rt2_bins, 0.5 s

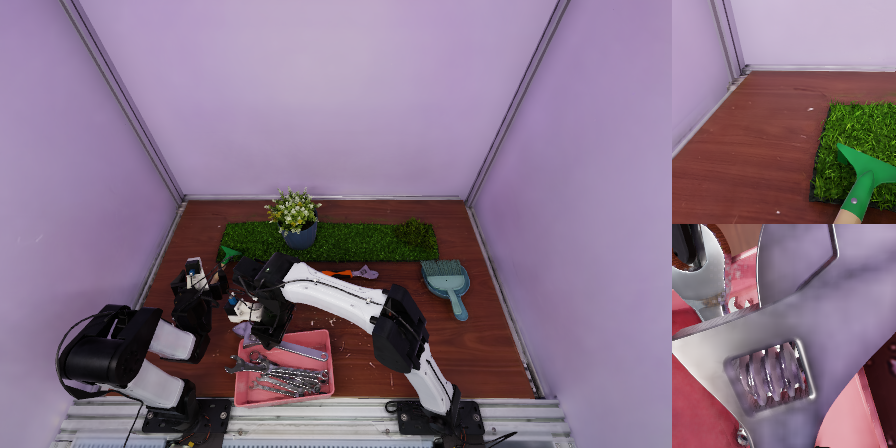R 138 101 142, -25 21 -94, 93 -23 -30, 24. L 344 335 115, 95 28 -14, 27 -96 -12, 93. Camera -132 -65 886, 65 1 -76, 1 -100 -1

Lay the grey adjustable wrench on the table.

0 161 120 128 117 122 58 255 128 128 128 128 128 128 0
